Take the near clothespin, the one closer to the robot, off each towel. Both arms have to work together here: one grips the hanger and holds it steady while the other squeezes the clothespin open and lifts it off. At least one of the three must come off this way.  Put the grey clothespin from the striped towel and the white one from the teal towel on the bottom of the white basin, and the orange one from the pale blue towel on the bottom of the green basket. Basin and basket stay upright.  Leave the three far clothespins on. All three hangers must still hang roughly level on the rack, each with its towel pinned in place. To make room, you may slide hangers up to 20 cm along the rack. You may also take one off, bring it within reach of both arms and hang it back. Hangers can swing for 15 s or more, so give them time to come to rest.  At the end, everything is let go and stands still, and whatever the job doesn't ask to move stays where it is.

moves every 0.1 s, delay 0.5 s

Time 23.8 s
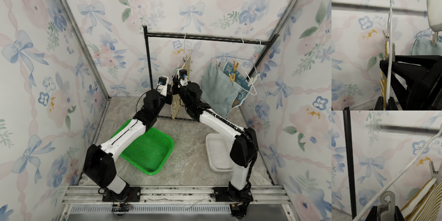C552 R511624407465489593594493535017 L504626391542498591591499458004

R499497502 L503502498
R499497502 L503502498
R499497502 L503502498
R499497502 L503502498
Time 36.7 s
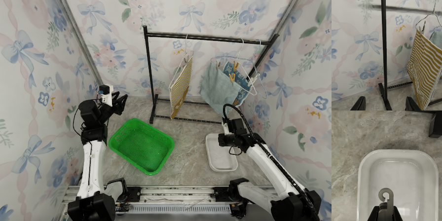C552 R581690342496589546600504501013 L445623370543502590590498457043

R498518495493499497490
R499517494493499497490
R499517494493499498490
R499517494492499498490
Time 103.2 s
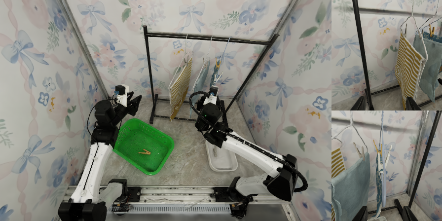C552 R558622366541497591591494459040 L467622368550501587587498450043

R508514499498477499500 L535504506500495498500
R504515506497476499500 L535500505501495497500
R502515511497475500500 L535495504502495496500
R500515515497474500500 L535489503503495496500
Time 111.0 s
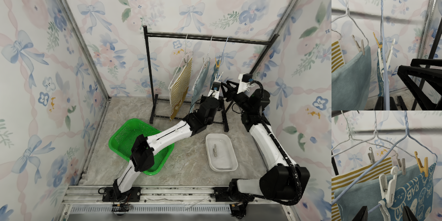C552 R575620389455492589589508545040 L562622379539495592592492461003

L499504500
L499503500
L499503500
L499502499
L499502499
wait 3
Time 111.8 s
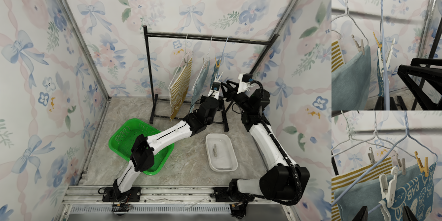C552 R575620389455492589589508545040 L562623379539495592592492461003

hold
hold
hold
R498500505
R495499511500500498500
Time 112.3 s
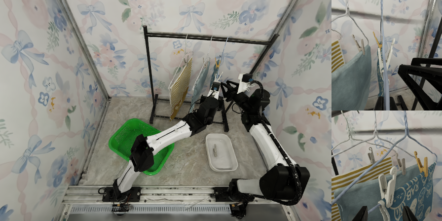C552 R575620389455493589589508545040 L561623379539496592592493461003

R493499515
R491500517500500497500
R490501515500500496500
R488501515501500496500
R489500513501500497500
R489500513501500497500
R490500512
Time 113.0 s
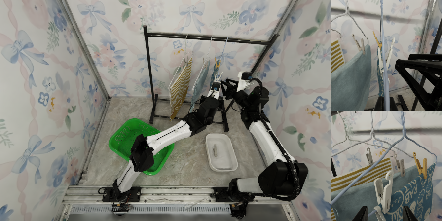C552 R575619394455493589589508545040 L561623379539496592592493461003

R490499512
R492500508
R492501507
R492501506
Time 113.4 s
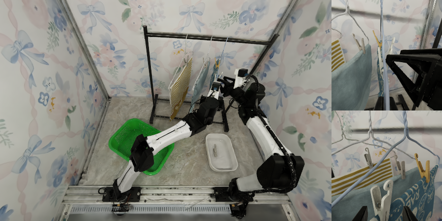C552 R573619398454494589589507546040 L561623379539497592592493461003

R492500506
R491500507
R492500507
R492501507
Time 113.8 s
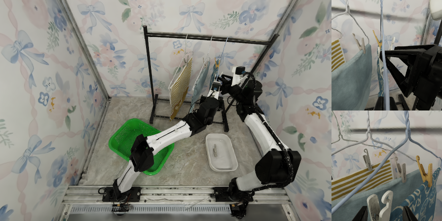C552 R571619402454494589589506546040 L561623379539497592592493461003

R493501507 L501498500
R494502505
R495501503
R495502501
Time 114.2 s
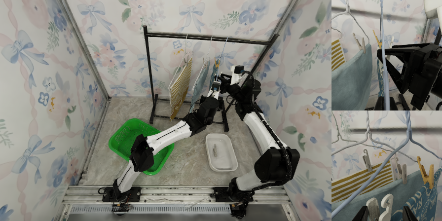C552 R570619403454494589588506546040 L561623379538497592592493461003

R495501501
R495502501
R496501501
R496501501501501499461
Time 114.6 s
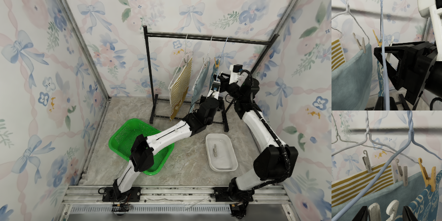C552 R569619405454494589588506546040 L561624379538497592592493461003

R498502501501500499461
R500502501500501500483
R500502501500501500485
R500502501500501500485
R500502501499501500485
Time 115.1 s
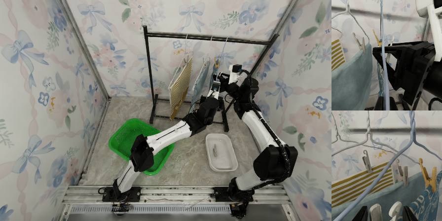C552 R568619405454494589589505546018 L561624379538497592592493462003

R500502501
R500502501
R500502501
R500502500
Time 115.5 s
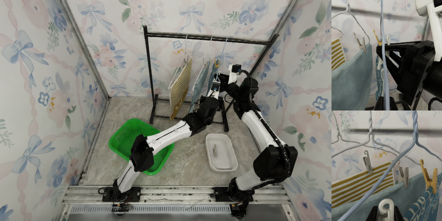C552 R568618405454494589589504546016 L561624379538498592592493462003

R500502500
R500502500
R501502500
R500502500
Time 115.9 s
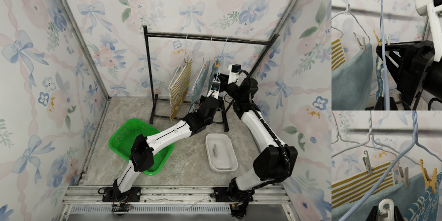C552 R568618405455494589589504545016 L561624379538498592592494462003

R500502500
R500502500
hold
hold
R500502500
hold
hold
L499498500
L499498500
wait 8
R500501500500493501490
R500501499501487502490
R497501498501480502490
R496500497501477503490
R496499497502476503490
R495498495502475503490
R496497495503475503490
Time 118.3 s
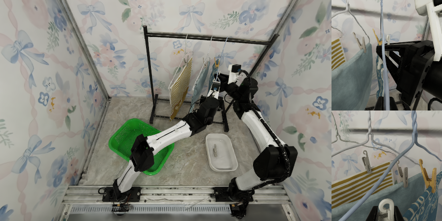C552 R568618405452494588588504548016 L561624379538497592592493462003

R495497493503474503490
R495496492503473502490
R495496491503473501490
R495496490503474501490
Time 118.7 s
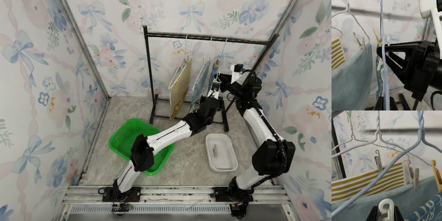C552 R568619405435492576576506565016 L561624379538497592592493462003

R495495489504476500490
R496493489503483500490
R496490490503489499490
R497487490503494499490
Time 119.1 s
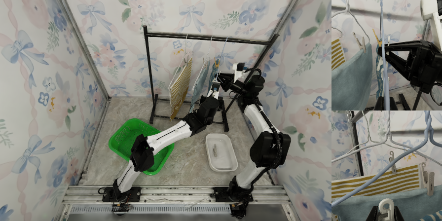C552 R568619405420488558558508581016 L561624379538497592592493462003

R498484491504496499490
R500481494504498499490
R501480496504499499490
R502479499504500499490
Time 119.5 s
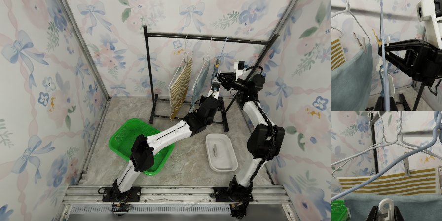C552 R567619405411487544543509590016 L561624379538497592592494462003

R503482503504500500490
R503486506503500500490
R504490507
R504491507
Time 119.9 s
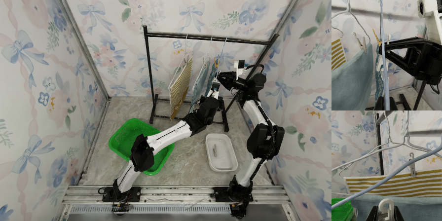C552 R566617403409488540540508591016 L561624379538497593592493462003

R504490503
R503490500
R503491498503501500490
R503491498503501500490
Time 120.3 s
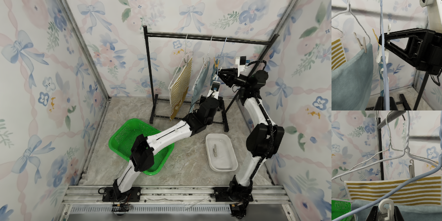C552 R567613405409487540539507592016 L561624379538497593592493462003

R503491498504501500490
R503491498504501500490
R503491498504501500490
R503493498504501500490
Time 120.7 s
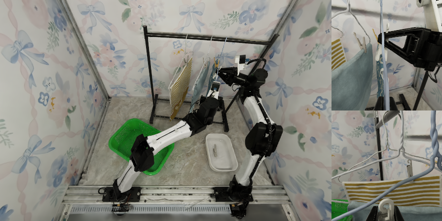C552 R567613407409488540539508592016 L561624379538497593592493462003

R502495499
R501498500
hold
hold
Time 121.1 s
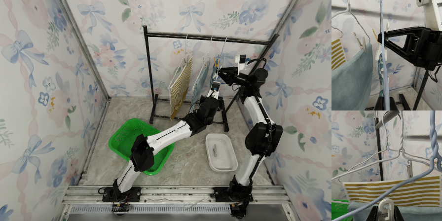C552 R567612406409487540539508592016 L561624379538497593592493462003

hold
hold
hold
hold
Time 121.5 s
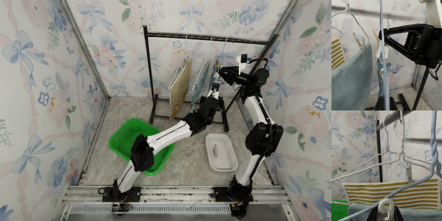C552 R568611406409487540539506592016 L561624379538497592592493462003

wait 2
R505499499
R509499497
R518498494
R525499491
R530501488
R533504486497498499490
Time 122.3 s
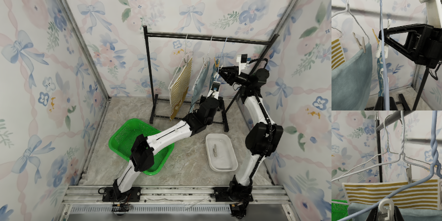C552 R568611406409486540539505592016 L561624379538497592592493462003

R529516480492501496490
R525527475486504493490
R516528473485504493490
R512518464487505491490
